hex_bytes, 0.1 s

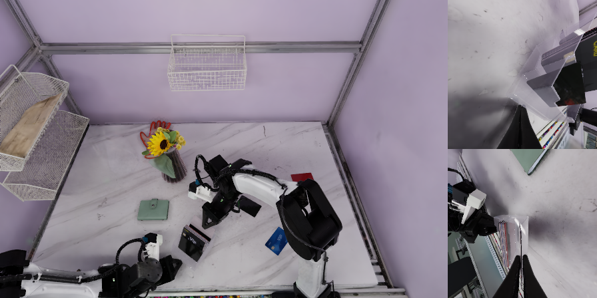R -58 788 332, -50 80 -33, 47 57 67, 3. L -147 864 235, 54 67 50, 75 -66 7, 0. Camera 882, 0 78 63, 100 0 0

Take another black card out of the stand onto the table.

8028047FC800800800FFF8027FD7FF800800800FFF
